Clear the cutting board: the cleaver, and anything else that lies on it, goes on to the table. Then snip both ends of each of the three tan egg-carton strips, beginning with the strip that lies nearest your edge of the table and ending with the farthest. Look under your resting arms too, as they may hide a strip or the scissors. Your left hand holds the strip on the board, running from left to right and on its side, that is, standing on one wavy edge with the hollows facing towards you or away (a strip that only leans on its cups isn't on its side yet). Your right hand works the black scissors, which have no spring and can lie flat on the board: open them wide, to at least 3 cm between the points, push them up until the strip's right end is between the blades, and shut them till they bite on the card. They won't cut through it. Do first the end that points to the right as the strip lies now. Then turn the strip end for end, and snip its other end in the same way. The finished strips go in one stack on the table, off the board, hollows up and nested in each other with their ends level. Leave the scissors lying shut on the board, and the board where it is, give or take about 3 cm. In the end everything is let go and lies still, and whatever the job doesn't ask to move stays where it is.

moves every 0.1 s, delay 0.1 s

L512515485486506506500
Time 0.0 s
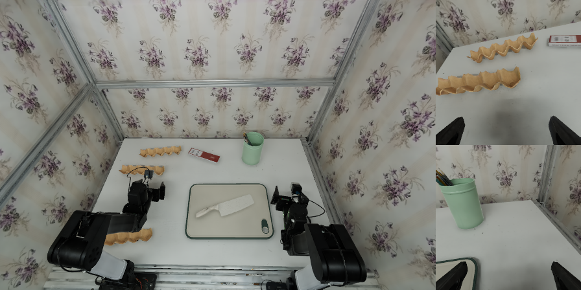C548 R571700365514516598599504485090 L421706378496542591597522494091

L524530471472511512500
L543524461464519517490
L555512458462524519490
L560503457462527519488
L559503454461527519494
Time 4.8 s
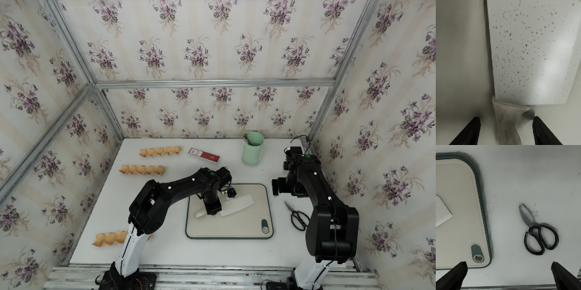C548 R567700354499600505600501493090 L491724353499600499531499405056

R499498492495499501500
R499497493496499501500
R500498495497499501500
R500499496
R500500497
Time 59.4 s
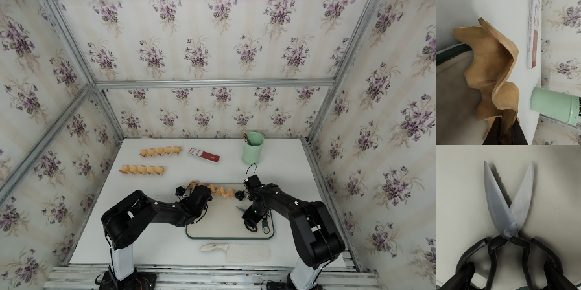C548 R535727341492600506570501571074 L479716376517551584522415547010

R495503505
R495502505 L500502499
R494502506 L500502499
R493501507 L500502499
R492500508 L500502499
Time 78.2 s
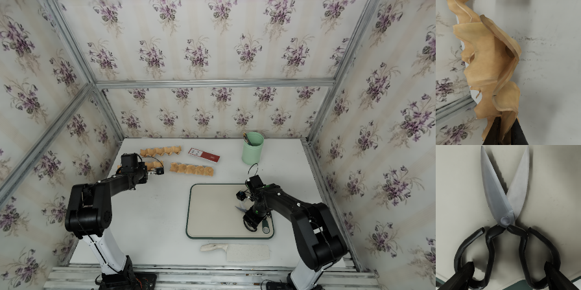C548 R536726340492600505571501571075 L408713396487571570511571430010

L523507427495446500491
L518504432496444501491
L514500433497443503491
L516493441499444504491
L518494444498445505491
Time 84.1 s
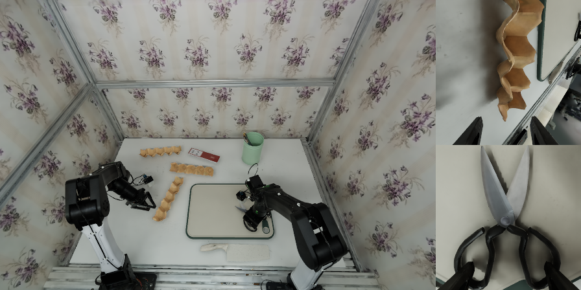C548 R536726340492600505571501571075 L424714352566571477568430480051

L505497506503500497500
L503497504
L501498503
L500499502
L499499502
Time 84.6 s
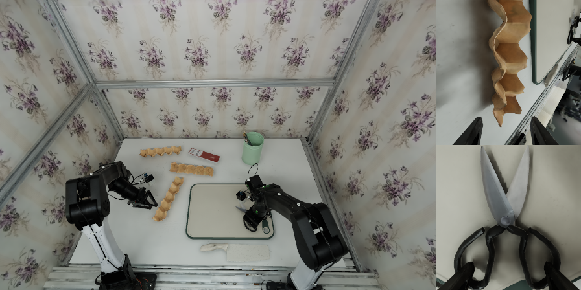C548 R536726340492600505571501571075 L425713353569569478566428479051

L499499502
hold
hold
hold
hold
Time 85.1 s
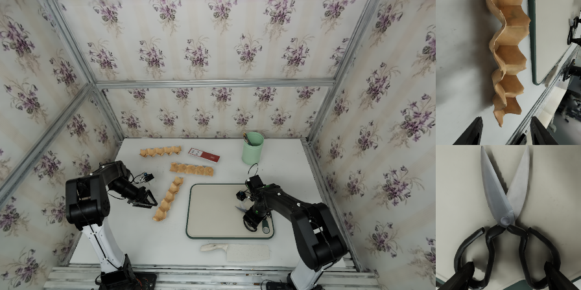C548 R536726340492600505571501571075 L425713354569570479566428478051

L503507501501500502500
L507514504503501503500
L513520502503501503500
L517524497
L515523491498499501489
L511520489497499500489
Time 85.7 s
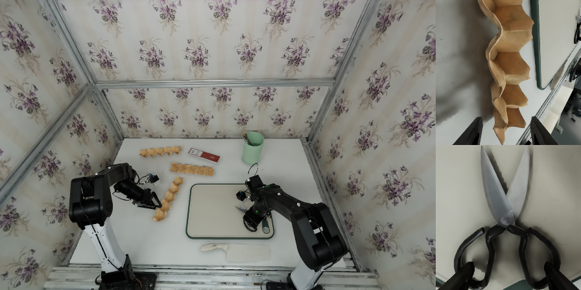C548 R536726340492600505571501571075 L430718353566572478567430473047

L506513493498499500493
L503508496
L501505498
L501505497497498500500
L501504496497498500500
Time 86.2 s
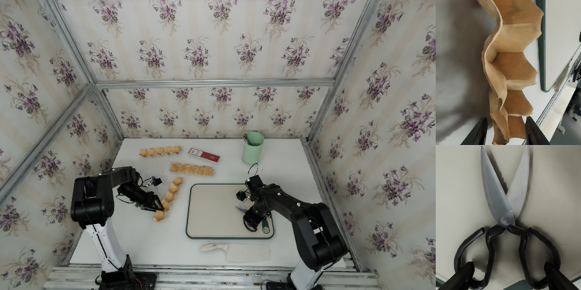C548 R536726340492600505571501571075 L432720352566572478567431472040

L501504496497498500500
L501504496498498500500
L501503497
L500502499
hold
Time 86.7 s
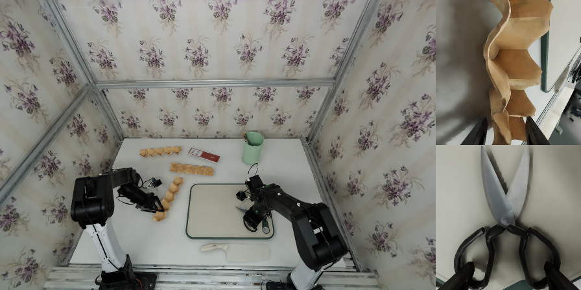C548 R536726340492600505571501571075 L432721351566572478567430475040

hold
hold
L500500499500500499488
L500500499500500499488
L500500499500500500484
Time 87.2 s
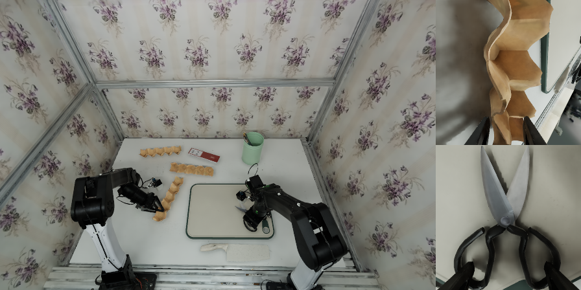C548 R536726340492600505571501571075 L432721351566571478567430476029

L501500500500501500490
L500500500500501500489
L500500500500500500493
L500500501500500500492
L500499501500500500495
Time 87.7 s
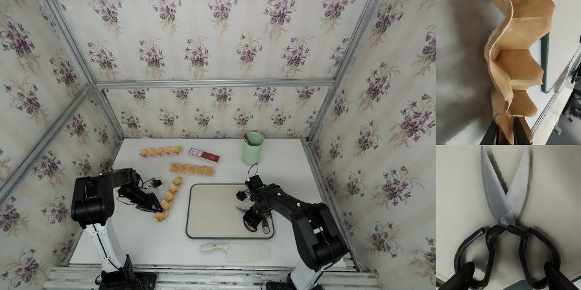C548 R536726340492600505571501571075 L432722351567571477567430476011

L500499501500500500489
L500499500500500500489
L500499500500500500491
L500499500500500500491
L500499500500500500491
hold
L499488495497501501491
L499476490494501502491
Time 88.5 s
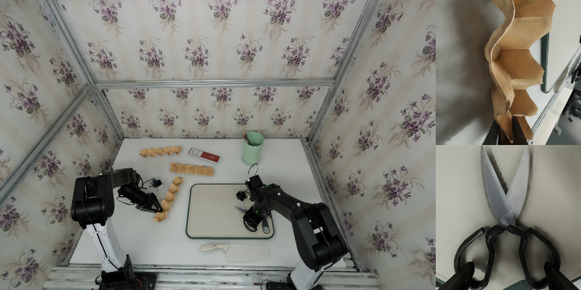C548 R536726340492600505571501571075 L432721351567571477567430476010

L498468494496505508491
L496464498500510515491
L500468510509520525491
L502476517515527532491
L506483523520531535491
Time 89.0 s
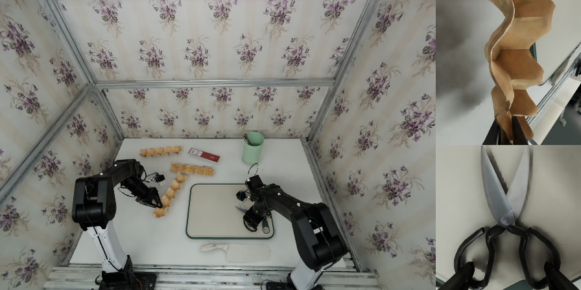C548 R536726340492600505571501571075 L435712354549582471572443460010

L505487527524531535491
R499500500 L505487531528530533491
L505486537532530531491
R499501501 L508483543536531528491
L511481548540532525491
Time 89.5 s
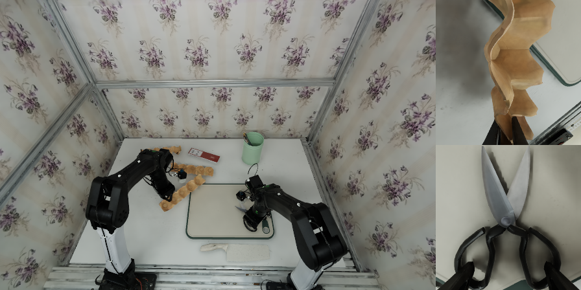C548 R536726340492600505571501571075 L445710360506599484558484420010

L515478550543532522491
R499501501 L518475551545531519491
R498501501 L520475549546531515491
R498501502 L523473550548531512491
R498500502 L528470551551531507491
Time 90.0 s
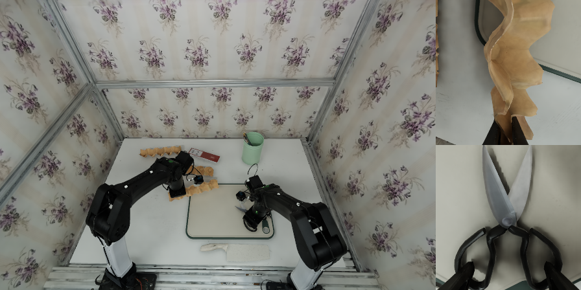C548 R536727339493600505570502571075 L454709368489595528516529406010

R499500502 L534465551553532502491
R499499503 L535463548553531498491
R498499503 L535461545553531495491
R498499503 L532468537546524493491
R498499502 L530474530539517491491
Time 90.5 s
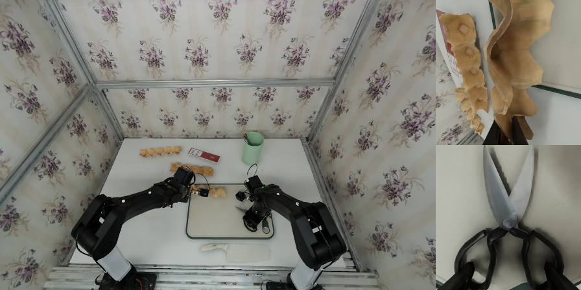C548 R536727340493600505570502571075 L461713374507574566479566428010

R498499503 L532481521528508491491
R498499503 L533493512518502493491
R499499503 L525498508512500495491
R499499503 L513497507509498496491
R499499502 L503493510509496495491
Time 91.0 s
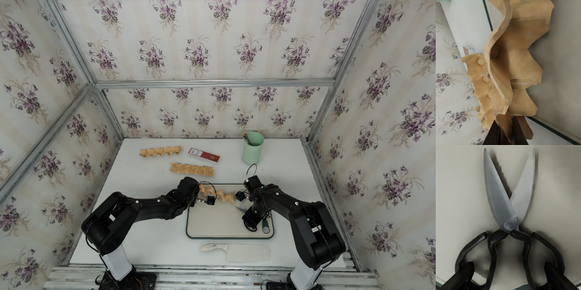C548 R535727340493600505571502571075 L472717375518564574473576441010

R499500502 L499494511508496495491
L497499508506496496491
R499501500 L496504506505496498491
L495503505504496499491
L494501504504496499491
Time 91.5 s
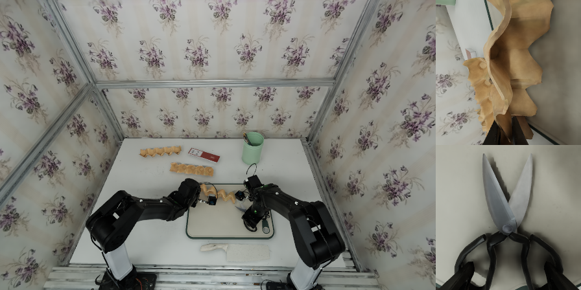C548 R535727340492600505571502571075 L473718376520562576476578443010

L493500503503496500491
L493500503503496500491
L493500504503496500491
L493500503503496500491
L493500503503496501491
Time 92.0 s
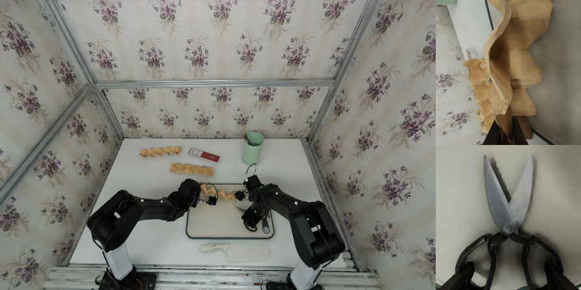C548 R535727340492600506571502571075 L473718376520561577476579443010

L493499503502497501491
L495499503502497501491
L496499502
L497500502
hold
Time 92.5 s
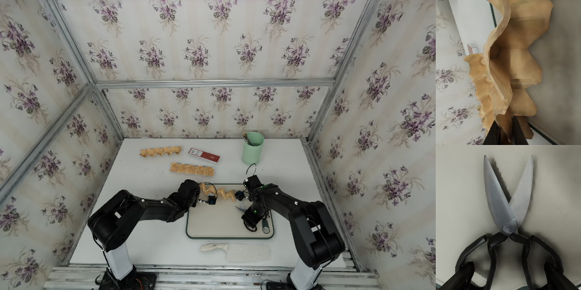C548 R535727340492600506571502571075 L472718377518559579478580445010

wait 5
R499501501
R497503502
R495505504
R494505506
R493505506
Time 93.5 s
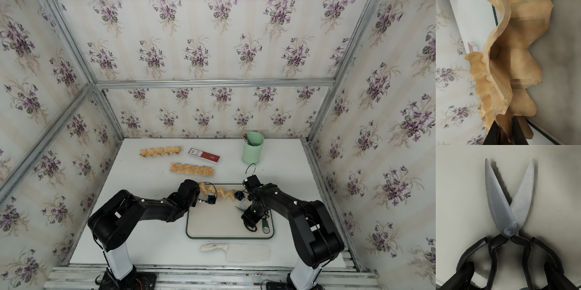C548 R534727341492600505570502571075 L471718377517559579478580445010

R493503507
R492503508
R491503509
R490502511501500501500
R488504512502500502500
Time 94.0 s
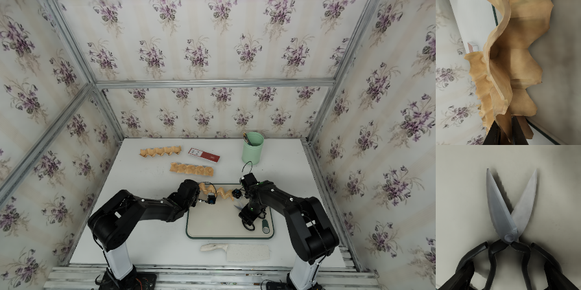C548 R532727344493600504570502571075 L471718377517559579478580445010

R487506513502500503500
R486504514503500503500
R486506514503500503500
R486506513503500503500
R488508512502500503500
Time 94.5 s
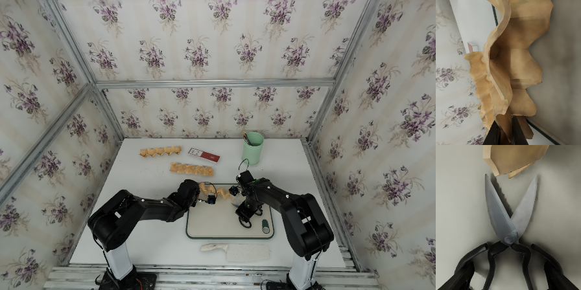C548 R528727347492599506570501571075 L471718377517559579478580445010

R488508511502500503500
R489507511502500503500
R488505511502500503500
R489505509502500502500
R492505507
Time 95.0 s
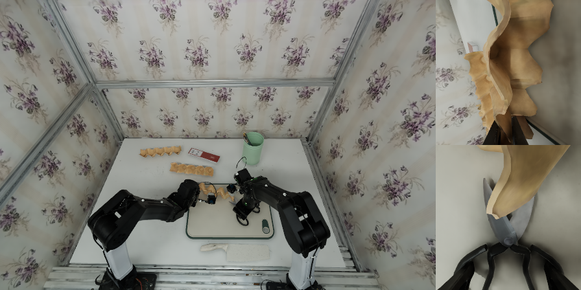C548 R525727350490599508570502571075 L471718377517559579478580445010

R494507505
R496507503
R496507503
R500500500500500500500
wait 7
R500500500500500500485
R500500500500500500485
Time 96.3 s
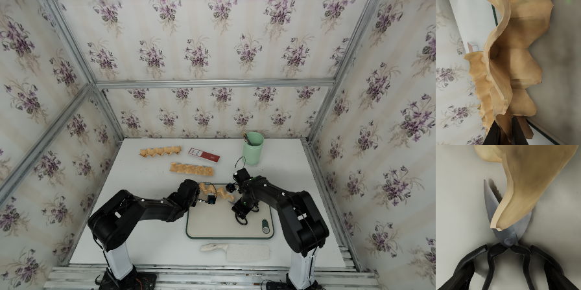C548 R525727351489599508570501572064 L471718377517559579478580445010

R500500500500500500488
hold
R501500500500500500477
R501499500500500500479
R501499500500500500488
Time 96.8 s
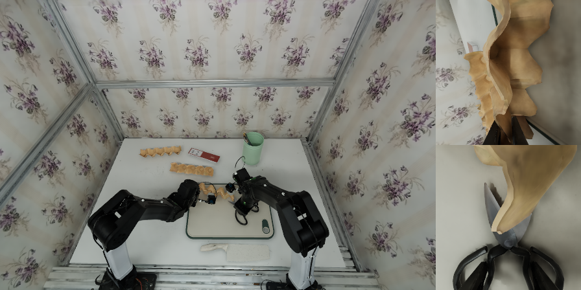C548 R524727351489599509570501572036 L471718377517559579478580445010

R501499500
R501500500
R501500500
R500499500500500500482
R500499500500500500482
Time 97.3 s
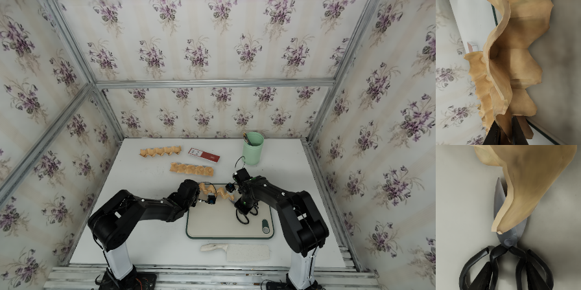C548 R524727351489599509570501571031 L471718377517559579478580445010

R500500500500500500487
R500500500500500500488
R500500500500500500488
R500500500
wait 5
R500499500500500500514
R501499499500500500509
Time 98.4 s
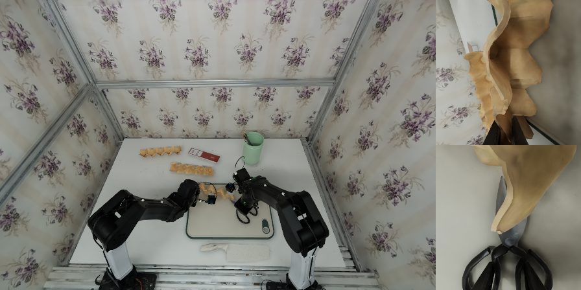C548 R524727351489599509570501571032 L471718377517559579478580445010

R501499500500500500523 L502500499499502501491
R500499499500500500515 L504501498499503501491
R500499499500500500509 L490499500498505502491
L477498502498506502491
R504500497499499499500 L458494502495503503491
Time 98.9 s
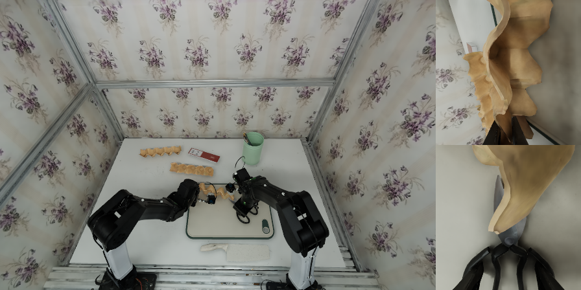C548 R524727351489599509570501571055 L468718378519561577476579443010

R507501493 L444491499492498504491
R510501490498499498500 L444488488485487506491
R512502486497499497500 L449486478478478506491
R517503482495500495500 L464484469472471504491
R520504478493500494500 L471482464469465502491
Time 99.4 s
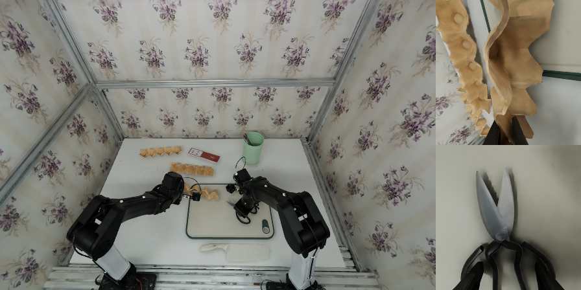C548 R525727350490599508570501572055 L451716374503578563480562424010

R522504476491499491513 L480480463468463497491
R524504475489499489513 L485481462468462494491
R522504476492498492513 L488489463467462491491
R520504477494498496507 L490495462466461489491
R521504477496498497510 L490495465467461485491
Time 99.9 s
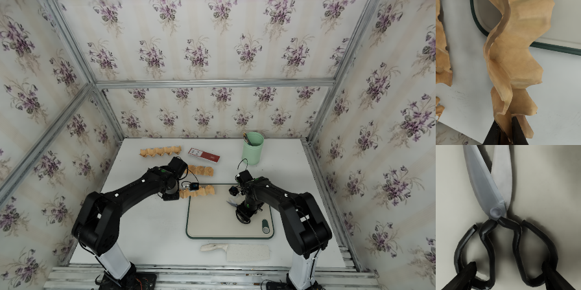C548 R531727345495600503570501571073 L446710364487596523515525404010

R522504475496498497506 L492493469469461482491
R520504476497498498509 L495491472471461479491
R519504478498498499506 L499491475473462476491
R513501483500499502500 L501492479476463473491
R507499489503499505500 L502493482478464471491
